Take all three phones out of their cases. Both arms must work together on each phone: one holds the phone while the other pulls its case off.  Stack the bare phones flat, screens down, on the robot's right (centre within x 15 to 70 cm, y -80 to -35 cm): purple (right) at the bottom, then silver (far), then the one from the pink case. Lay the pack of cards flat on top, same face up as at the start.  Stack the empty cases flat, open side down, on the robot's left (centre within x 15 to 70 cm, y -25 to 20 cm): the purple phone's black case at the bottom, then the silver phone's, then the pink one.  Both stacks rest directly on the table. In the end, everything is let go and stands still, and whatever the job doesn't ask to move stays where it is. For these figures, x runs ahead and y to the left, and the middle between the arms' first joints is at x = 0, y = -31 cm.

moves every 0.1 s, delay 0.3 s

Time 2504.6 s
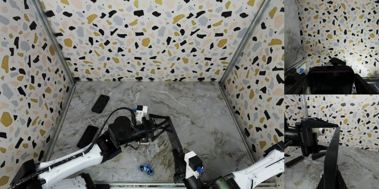C549 R531642306462497593593500538014 L526638332595502533503400499074

R481512479501489492490 L510500502
R481513479501489492490 L508504501
R481512479501489492490 L506507500
R481512479501489492490 L504507499499499498490
R481512479501489492490 L502506498500498498490
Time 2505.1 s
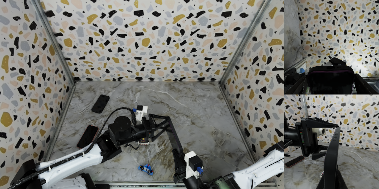C549 R531642306462497592593500538014 L526638332595502533503400499074

R481512479501489492490 L500506497500498497490
R482512479501489492490 L499507498500497498490
R482512479501489492490 L499508497499497498490
R483511480501489493490 L498507497500497498490
R484511481500490493490 L497506497500497498490
R484511482500490493490 L497506497500497498490
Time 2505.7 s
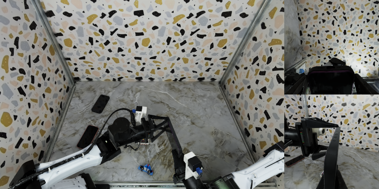C549 R531642306461497592592499539014 L526638331594501533501400499074

R485511483500491494490 L496505497500496498490
R486510484500491494490 L496504497500496498490
R487510485500491494490 L496504497500496498490
R488509486500492494490 L495503497500497497490
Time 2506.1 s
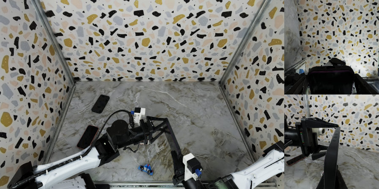C549 R530642305460497592592498540014 L524639330594500535500400498074

R489510487500492494490 L495503497501497497490
R489509488500492495490 L494502497501497497490
R490509489500493495490 L495502498501497497490
R491508490500493495490 L497501499501497498490
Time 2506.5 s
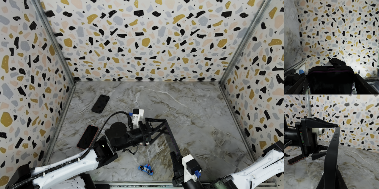C549 R529643304459497591591497541014 L523639329593499536500400498074

R491508490500493495490 L497501499501498498490
R492508490500493495490 L498501500
R492509490500493496490 L498502500
R492509491499493496490 L498502500
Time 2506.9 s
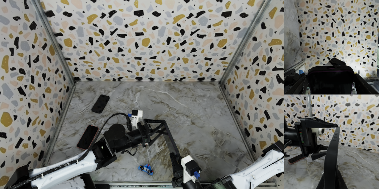C549 R528643303458497591591497542014 L522639328593498537499400498074

R492509491499493496490 L499502500
R492510491499493496490 L499503500
R492510491499493496490 L499503500
R492510491499493496490 L499503500
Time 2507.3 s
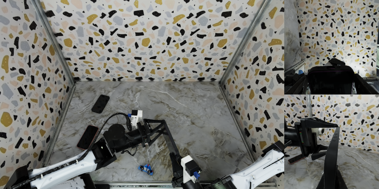C549 R528642303458497591591496542014 L522638328593498538499400497074

R492510491499493496490 L499503500
R492510491499493496490 L499503500
R492510491499493496490 L499503500
R492510491499493496490 L497507499
R492510491499493496490 L495511497501497498490
R492510491499493496490 L494510496501497497490
R493509491499493497490 L493509495501497498490
R493508492499494498490 L493508496501497498490
R494508493499494498490 L493507495501497499490
R494508494499495498490 L492507495
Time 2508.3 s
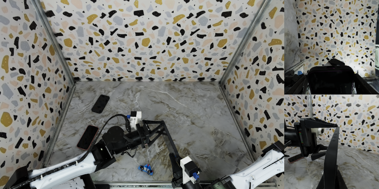C549 R528643303458497590590494542013 L521639328592496539497400497074

R496506496499496498490 L492506496501497499490
R496505498499497498490 L490505495501497498490
R497505499499498498490 L489504495501497498490
R497504500 L488505495501497498490
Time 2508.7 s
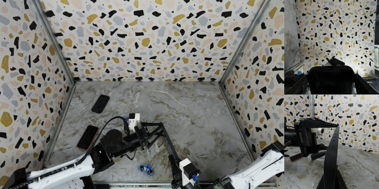C549 R527644301456497590589493544013 L520640326591494540496400496074

R497504500 L488505495500496498490
R498504500 L489506495500496498490
R498503500 L489506495499496498490
L489505494499496498490
